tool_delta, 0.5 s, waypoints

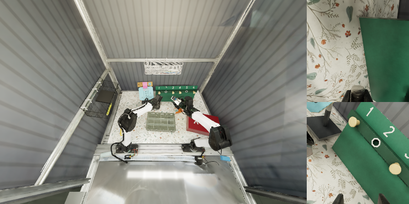R 198 685 546, -50 37 78, 61 -48 62, 38. L 44 769 571, 22 74 63, 17 -67 73, 15. Camera 897, -1 79 61, 100 2 0

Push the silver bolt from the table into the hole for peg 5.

R497496502503500561501 L432559496473479504485
